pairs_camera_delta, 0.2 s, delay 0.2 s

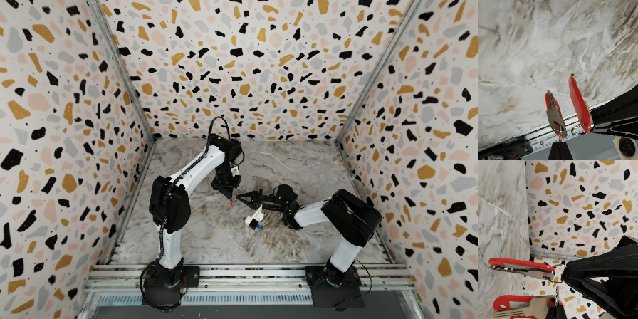R 3 156 808, -98 -14 17, -6 -57 -82, 1. L -37 147 794, 15 81 56, 94 5 -32, 2. Camera 874, 3 -64 -76

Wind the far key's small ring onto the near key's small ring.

R: position x=-1 y=-2 z=-3 rotation rx=+1.1 ry=-0.8 rz=+0.6 grip=-1 | L: position x=+2 y=+1 z=-1 rotation rx=-0.5 ry=+0.4 rz=-0.6 grip=-2
